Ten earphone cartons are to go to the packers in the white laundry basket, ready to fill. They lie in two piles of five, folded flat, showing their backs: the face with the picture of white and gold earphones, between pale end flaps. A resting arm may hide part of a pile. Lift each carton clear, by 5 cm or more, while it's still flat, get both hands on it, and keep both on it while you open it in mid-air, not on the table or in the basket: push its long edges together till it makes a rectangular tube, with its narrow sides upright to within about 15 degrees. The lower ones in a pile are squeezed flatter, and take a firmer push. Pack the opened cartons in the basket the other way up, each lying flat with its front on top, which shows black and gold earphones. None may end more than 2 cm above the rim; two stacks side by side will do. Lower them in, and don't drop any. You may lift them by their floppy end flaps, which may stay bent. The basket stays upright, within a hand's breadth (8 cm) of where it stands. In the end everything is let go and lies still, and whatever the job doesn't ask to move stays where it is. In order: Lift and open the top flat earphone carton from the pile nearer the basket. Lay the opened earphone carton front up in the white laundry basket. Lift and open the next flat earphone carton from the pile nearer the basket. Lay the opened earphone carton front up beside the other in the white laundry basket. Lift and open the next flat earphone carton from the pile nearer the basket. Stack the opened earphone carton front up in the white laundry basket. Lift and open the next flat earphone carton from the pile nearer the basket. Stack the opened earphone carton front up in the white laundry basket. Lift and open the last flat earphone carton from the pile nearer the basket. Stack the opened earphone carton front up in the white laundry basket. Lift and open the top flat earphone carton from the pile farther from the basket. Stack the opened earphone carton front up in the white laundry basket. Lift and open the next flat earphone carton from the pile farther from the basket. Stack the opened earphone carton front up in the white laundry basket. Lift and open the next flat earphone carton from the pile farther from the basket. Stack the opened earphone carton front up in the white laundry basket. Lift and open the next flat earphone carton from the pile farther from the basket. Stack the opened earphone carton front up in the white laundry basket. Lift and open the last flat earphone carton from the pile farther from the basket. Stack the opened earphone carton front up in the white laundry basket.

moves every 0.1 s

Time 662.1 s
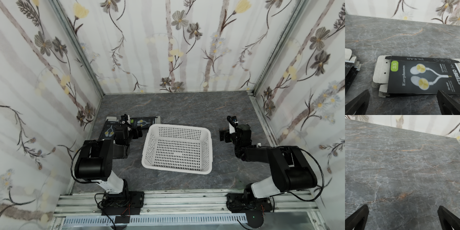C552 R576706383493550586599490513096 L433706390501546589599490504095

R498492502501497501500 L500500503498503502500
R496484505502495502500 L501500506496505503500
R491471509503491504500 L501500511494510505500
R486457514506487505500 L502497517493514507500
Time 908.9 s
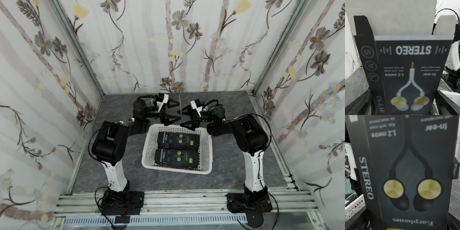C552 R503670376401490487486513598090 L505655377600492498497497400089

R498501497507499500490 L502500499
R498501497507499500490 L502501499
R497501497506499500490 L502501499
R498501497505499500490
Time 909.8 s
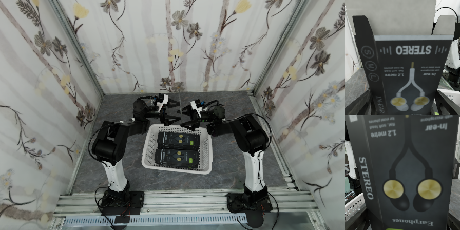C552 R503670376401490487486510599090 L505655377600492497497501400089

R498500497503499500490
R498500497
R498500497 L501500501497500500490
R498500498 L501499501497500500490
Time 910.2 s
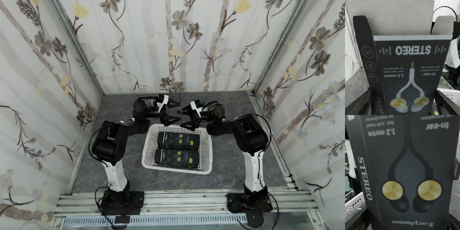C552 R503670375401490486485508599081 L505656376600492496496500400081

R499499498 L501499502497500500490
R500499501499500500489 L500499503
R502499503497501500491 L498499504
R502499503496501500491 L498499504502498499500
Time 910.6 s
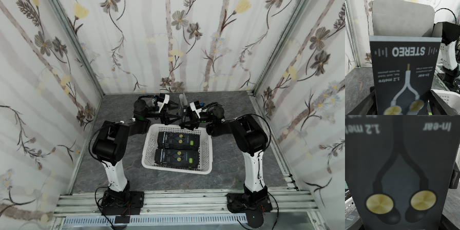C552 R502670374402491485485505599071 L506656376600492494494496400071

R502499503496500500491 L498499504502498499500
R502499503497500500490 L498499504502498499524
R502499502 L497500503502498499524
R500499500498502499490 L488501502502499500513
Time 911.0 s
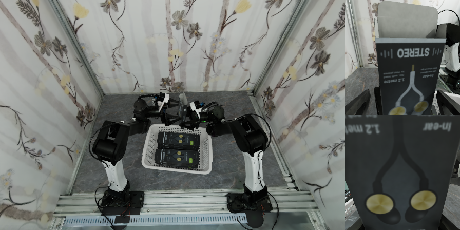C552 R502670374402490485484507599071 L506655377600491497497497400094

R499498498499504498490 L479503500
R498496492499506497490 L474504503501498501500
R497489487501508497490 L472506506500497502500
R497485483504510495490 L474508508499496502500
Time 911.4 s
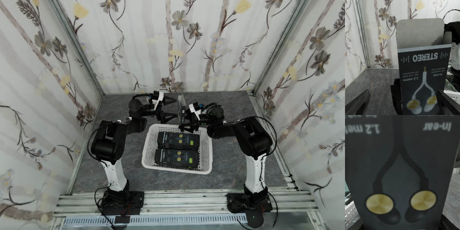C552 R501670370401494488488511599071 L499653382599490503503500400094

R497487482504511493490 L476509508498496502500
R498493481504512491490 L477509508498496502500
R499498481503512488490 L478509508498496502500
R500504481502511486490 L480509508498497502500
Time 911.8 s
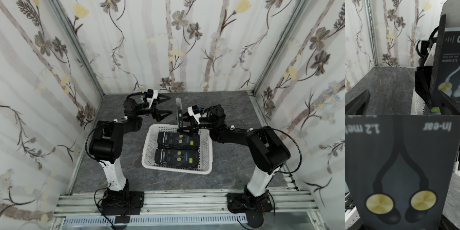C552 R500665363400501497497509600071 L492653386599490510510500401094

R502506481502511484490 L482508508498497502500
R504509480502510482490 L483508507498497502500
R506512479502509480490 L485507507498497502500
R508515478502508478490 L486507506498497502500
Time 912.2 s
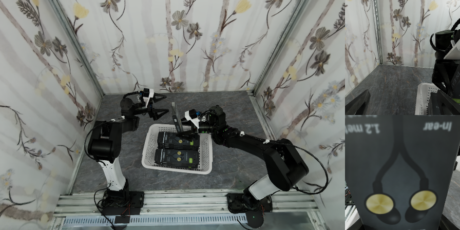C552 R499664355401516506507506600071 L488654389598490515515499401094

R509517478502507476490 L486506506498497502500
R510518478502505474490 L487505505499497502500
R511514480503504473490 L487504505
R513512482503503473490 L489503504500498501500
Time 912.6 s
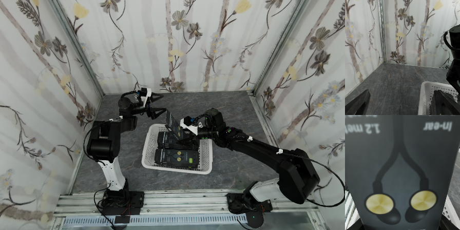C552 R501670348409540510512504599071 L484655392598491519519498402094

R515512482503502472490 L490502503
R516515483502502471490 L493503501
R517515484501501471490 L495503500
R518516486501500471490 L496503499
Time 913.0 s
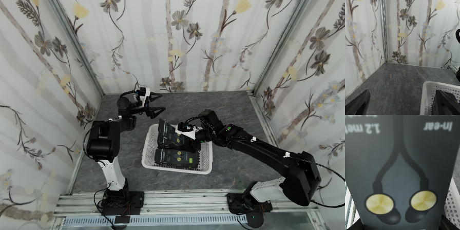C552 R503673342423562511514500599071 L483655393597491521521498402094

R518518489500500471490 L496502498
R517522491499499471490 L496503498
R517525491497499470490 L496503498
R518523493497498472490 L497503497
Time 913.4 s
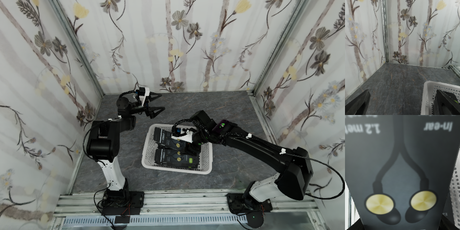C552 R505678340440579510514498599071 L482655393597490521521498402094

R517520494497498473490 L499503497
R516518495497498475490 L500503496
R515516495497498477490 L501502497
R514514496497498480490 L500502498
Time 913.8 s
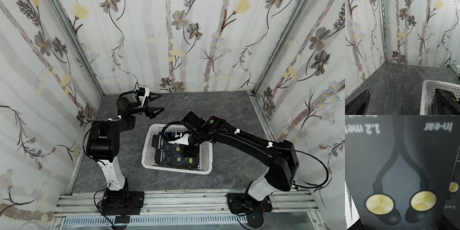C552 R508685339464593506513499599071 L482655392598491520520499402094

R513512496497498483490
R510507497498499488490
R508506497498499489490
R507505496498499490490
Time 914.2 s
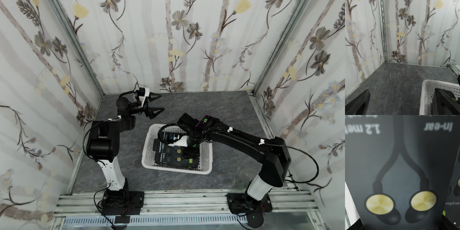C552 R510688338476597504512499599071 L482655392598491520520499402094

R505504497498499492490
R505504496497499492490
R505504496497500492490
R503502497498500494490
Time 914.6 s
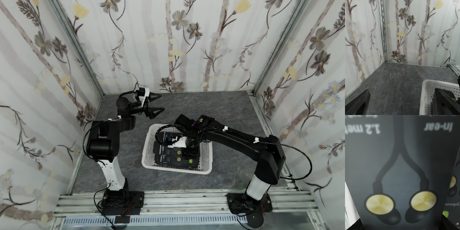C552 R511690337483599503511499599071 L482655392598491520520499402094

R503501497498500496490
R503499498
R502498499
R501498499
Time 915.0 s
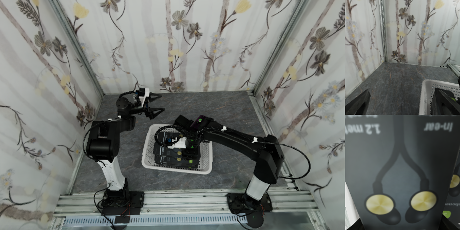C552 R512691337485599502511500599071 L482655392598491520520498402094

R501498499
hold
hold
hold
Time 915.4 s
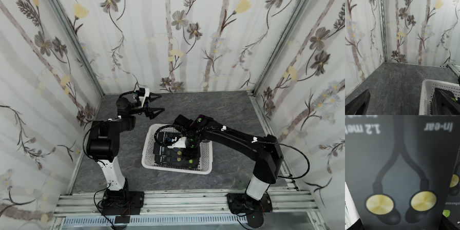C552 R512690337486599502511500599071 L482655392598491520520498402094

hold
hold
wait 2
R500505500499500496490
R500509500499500491490
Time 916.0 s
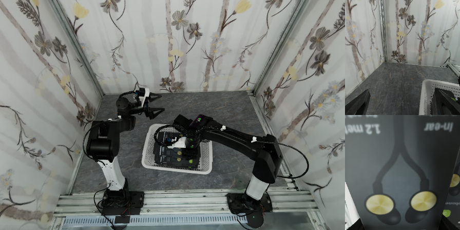C552 R511691337487599501511501599071 L482655392598491520520498402094

R501509500499500492490
R503509498500500494490
R505507497501500496490
R504508498
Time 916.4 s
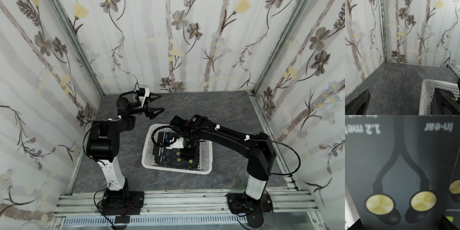C552 R511693337492600500511501599071 L482655392598491520520498402094

R504510498
R504512498
R504514498
R503511498
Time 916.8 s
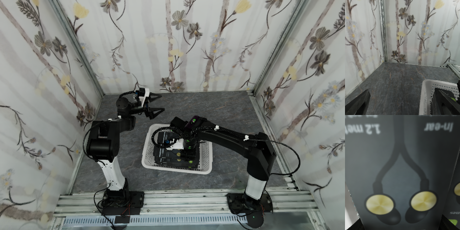C552 R511695337493600500511501599071 L482655392598491520520498402094

R503509498
R502506499
R502506499
R503506498
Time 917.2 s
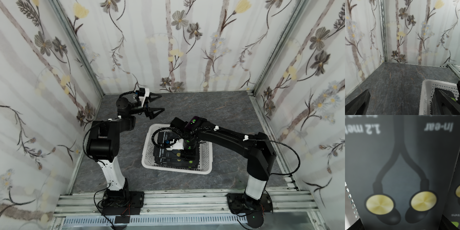C552 R511695337493600500511501599071 L482655392598491520520498402094

R503506498
R503505498
R502502499
hold
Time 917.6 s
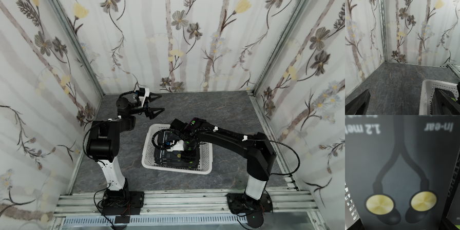C552 R512697337494600500511500599071 L482655392598491520520498402094

hold
hold
hold
R500499499500500501514
R500499500500500501509
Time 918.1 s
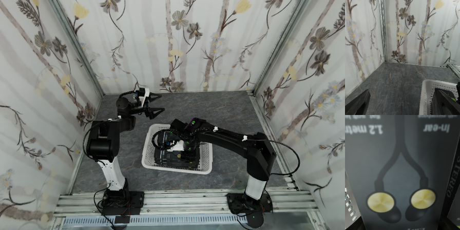C552 R512697337495600500511500599078 L482655392598491520520498402094

R500499500500500501506
R499497500
R499497500
R500498500
R500497500
R500487500
R500477500
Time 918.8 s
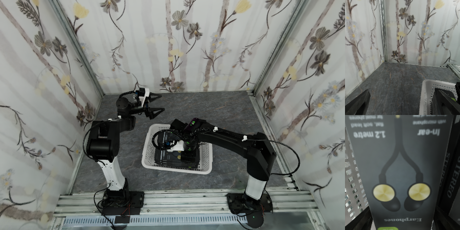C552 R512697337495600500511500599080 L482655392598491520520498402094

R498469501500500504500
R498465501500500508500
R501468501500500511500
R501472501500500513500
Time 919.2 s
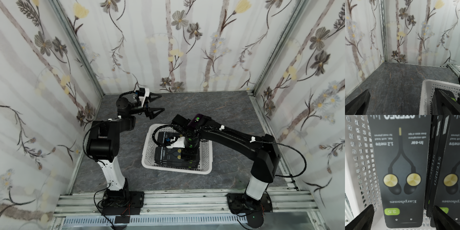C552 R511688337487599502512499599080 L482655392598491520520498402094

R500476503500499514514
R499481502500499514514
R498486500500498512509
R496488499500498512500
